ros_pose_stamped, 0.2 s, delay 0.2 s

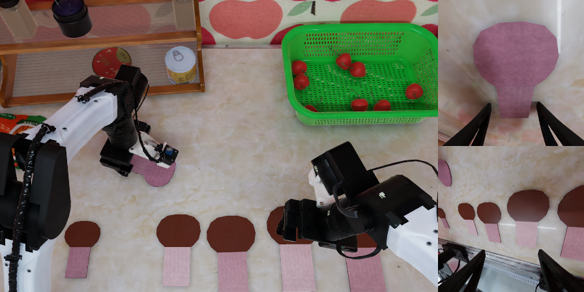R 215 -150 121, 10 32 -94, -9 -94 -33, 84. L 422 198 14, -1 1 -100, -95 31 1, 71. Camera 0 1 848, 48 0 -88, -1 -100 0
right_pose: {position: {x: 0.2148, y: -0.1502, z: 0.1205}, orientation: {x: -0.984, y: 0.052, z: -0.041, w: 0.163}}
right_gripper: {position: 0.0836}
left_pose: {position: {x: 0.4219, y: 0.1979, z: 0.0135}, orientation: {x: -0.586, y: 0.810, z: 0.009, w: 0.001}}
left_gripper: {position: 0.0709}

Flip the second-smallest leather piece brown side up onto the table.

right_pose: {position: {x: 0.2476, y: -0.0842, z: 0.1894}, orientation: {x: -0.849, y: -0.041, z: -0.159, w: 0.501}}
right_gripper: {position: 0.0834}
left_pose: {position: {x: 0.4199, y: 0.1999, z: 0.0075}, orientation: {x: -0.579, y: 0.815, z: 0.006, w: 0.002}}
left_gripper: {position: 0.0371}
